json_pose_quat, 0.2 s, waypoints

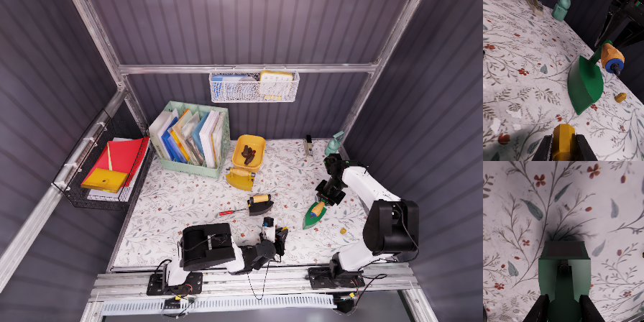R 274 -314 102, 0 0 -100, -72 -69 0, 24. L 164 -123 64, 66 -70 -27, -53 -69 50, 19. Camera -118 57 883, 63 -2 -78, -4 -100 0
{"right": {"position": [0.274, -0.314, 0.102], "rotation": [0.000, 0.921, -0.391, 0.000], "gripper": 0.024}, "left": {"position": [0.164, -0.123, 0.064], "rotation": [0.380, 0.788, -0.110, 0.471], "gripper": 0.019}}

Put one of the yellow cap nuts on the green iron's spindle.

{"right": {"rotation": [0.001, 0.921, -0.390, 0.001], "gripper": 0.015}, "left": {"position": [0.164, -0.196, 0.100], "rotation": [0.481, 0.708, -0.041, 0.515], "gripper": 0.012}}
